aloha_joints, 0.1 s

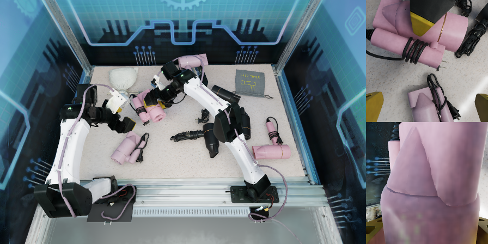R joints 39 142 138 -59 -47 23, 358 145 159, -22 76 -61, 37 -51 -78, 65. L joints 3 66 66 -62 32 38, 262 232 229, 42 -50 -76, -70 -71 8, 92. Camera -172 -1 943, 50 0 -87, 0 -100 0
[0.060, 1.152, 1.145, -1.081, 0.561, 0.659, 0.98, 0.682, 2.482, 2.413, -1.032, -0.814, 0.397, 0.70]

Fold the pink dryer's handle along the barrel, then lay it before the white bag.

[0.080, 1.235, 1.239, -1.195, 0.665, 0.573, 1.00, 0.717, 2.585, 2.537, -1.003, -0.646, 0.565, 0.26]
